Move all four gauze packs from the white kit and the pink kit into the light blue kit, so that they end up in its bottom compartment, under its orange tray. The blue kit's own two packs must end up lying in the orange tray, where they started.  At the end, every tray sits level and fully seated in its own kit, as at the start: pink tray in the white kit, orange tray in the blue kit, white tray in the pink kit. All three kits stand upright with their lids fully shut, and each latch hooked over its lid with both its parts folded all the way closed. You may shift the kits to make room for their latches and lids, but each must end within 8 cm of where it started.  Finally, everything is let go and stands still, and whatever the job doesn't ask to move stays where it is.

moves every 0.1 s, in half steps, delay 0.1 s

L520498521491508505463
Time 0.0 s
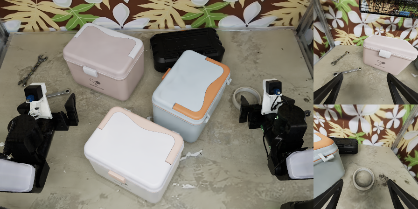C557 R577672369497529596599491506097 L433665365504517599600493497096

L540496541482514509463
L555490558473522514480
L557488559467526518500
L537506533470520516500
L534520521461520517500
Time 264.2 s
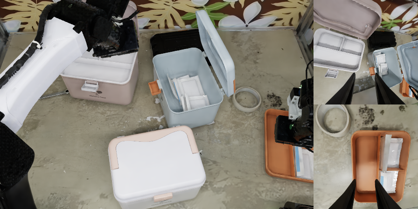C557 R592681340505596528598500481043 L481634384517580558597477503044

L461434566548510506500
L460428572552510508500
L470432561546510507500
L464428564549510507500
L466426566552512508500
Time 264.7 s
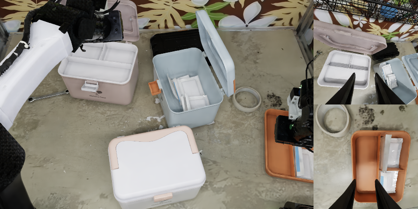C557 R592681340505596528598500481043 L472630396515567572599484495044

L473430555546510507500
L476428552548510506500
L484428547547512504500
L485434544544512503500
L487434536539510502500
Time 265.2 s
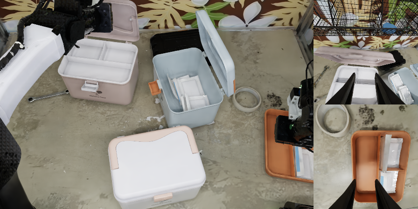C557 R592681340505596528598500481043 L465628406514554583599493489044

L494436532536510501500
L501446528533508501500
L501458525529508501500
L500466523526506500500
L499468524523506500500
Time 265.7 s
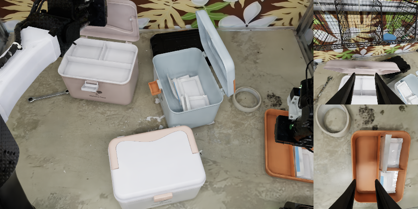C557 R592681340505596528598500481043 L463623411514543589599498486044

L499472524523506500500
L499476524522506501500
L503484520518506498500
L507488515513506499500
L509492511511506498500
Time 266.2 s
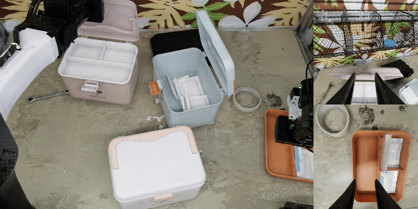C557 R592681340505596528598500481043 L462620414514536592599500485044

L508496509508506497500
L508498509508504497500
L507498507505504497500
L507498507505504497500
L503496505
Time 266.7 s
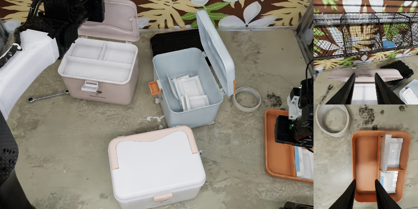C557 R592681340505596528598500481043 L462620414516534593599500483044

L502496503
hold
hold
hold
hold
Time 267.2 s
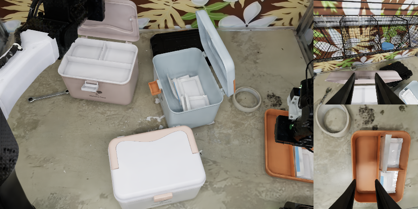C557 R592681340505596528598500481043 L463619415517532593598499482044

L498504504
L494506509
L494508509498498501500
L493506507
L498502504
L498500501
L498504501
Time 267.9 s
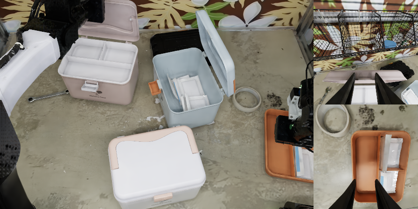C557 R592681340505596528598500481043 L462622416517533593598499482044

L498508501
L498510501
L498508501
L498506501
hold
